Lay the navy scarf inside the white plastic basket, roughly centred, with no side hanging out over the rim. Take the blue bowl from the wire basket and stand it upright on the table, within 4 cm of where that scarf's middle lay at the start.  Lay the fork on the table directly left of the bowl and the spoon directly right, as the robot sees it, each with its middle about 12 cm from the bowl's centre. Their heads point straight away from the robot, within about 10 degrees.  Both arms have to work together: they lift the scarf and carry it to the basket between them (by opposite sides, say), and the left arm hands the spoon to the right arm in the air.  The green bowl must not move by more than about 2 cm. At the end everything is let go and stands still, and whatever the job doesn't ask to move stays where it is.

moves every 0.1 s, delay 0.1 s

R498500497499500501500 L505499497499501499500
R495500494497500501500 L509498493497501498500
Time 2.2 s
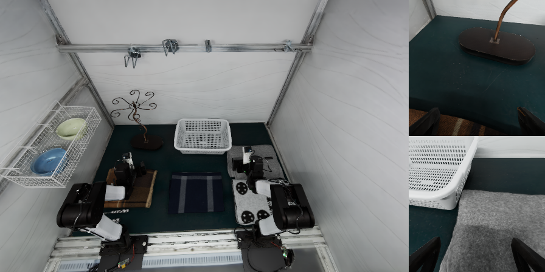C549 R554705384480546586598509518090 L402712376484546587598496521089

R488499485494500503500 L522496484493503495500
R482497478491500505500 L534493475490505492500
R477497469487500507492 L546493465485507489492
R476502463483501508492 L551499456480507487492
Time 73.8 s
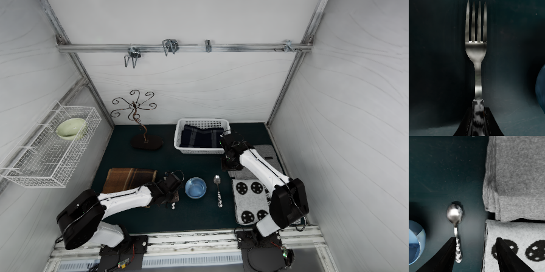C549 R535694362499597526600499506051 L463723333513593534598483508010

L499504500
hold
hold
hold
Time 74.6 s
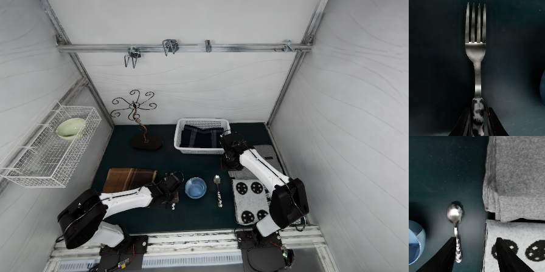C549 R535694362499597526600499506051 L463724333514593534598483507028

hold
hold
hold
L500493500
L500487500
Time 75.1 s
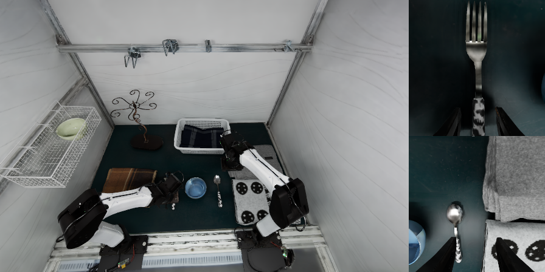C549 R535694362499597526600499506051 L463724333513593533598484507039

L500469501
L501452503
L493439508500500502500
L482436510498500506500
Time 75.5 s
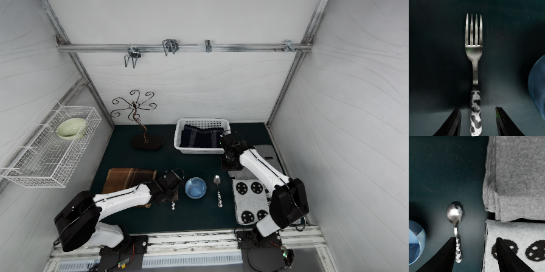C549 R535694362499597526600499506051 L463716334513594533599484507039

L470448509495501511500
L464459505493502514500
L466470501492503514500
L472476500493503512500
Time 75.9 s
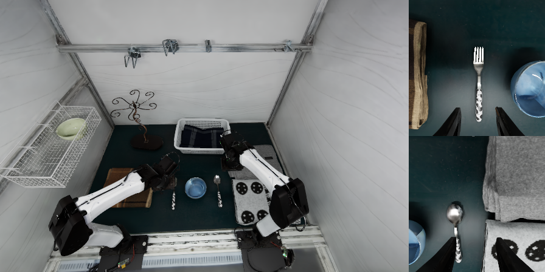C549 R535694362499597526600499506051 L458698340507594532599490508039

L479485498494503510500
L484491497495502508500
L490495497496501505500
L494496499498500503500
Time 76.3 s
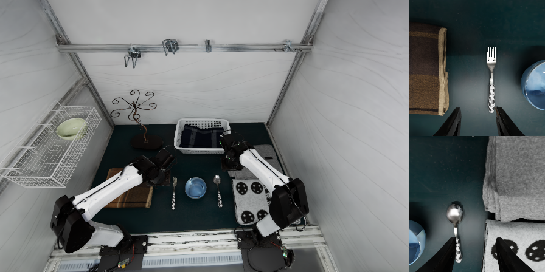C549 R535694362499597526600499506051 L452693340500596527600499506039

L496497500
L497497501
L498497502
L499496502
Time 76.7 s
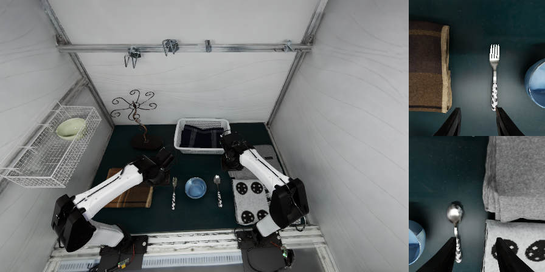C549 R535694362499597526600499506051 L451693339498597525600501505039

L499497502
L500497502
hold
hold
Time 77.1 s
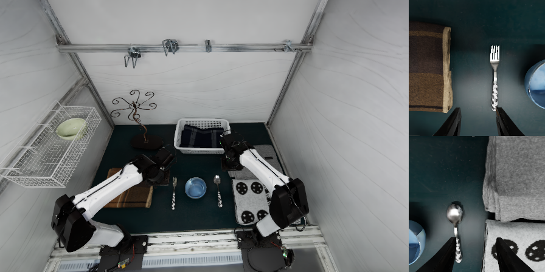C549 R535694362499597526600499506051 L451692340498597526600501506039

hold
hold
hold
hold
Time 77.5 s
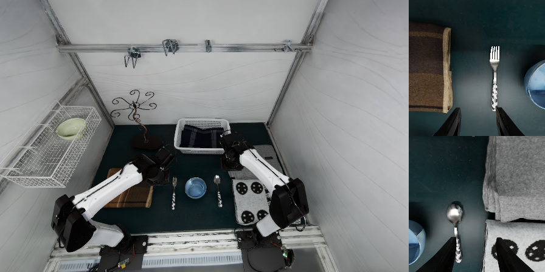C549 R535694362499597526600499506051 L451692340498597526600501506039

hold
hold
hold
hold
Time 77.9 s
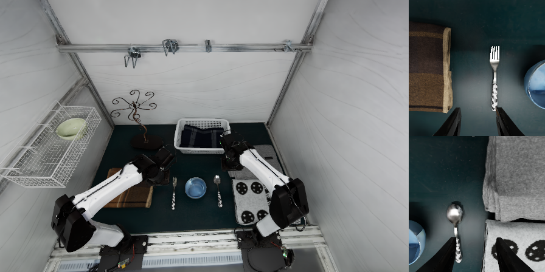C549 R535694362499597526600499506051 L451692340498597526600501506039

hold
hold
hold
hold
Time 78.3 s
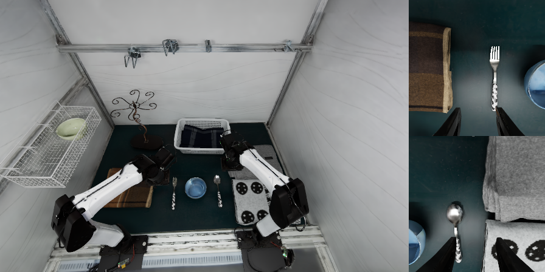C549 R535694362499597526600499506051 L451692340498597526600501506039

done
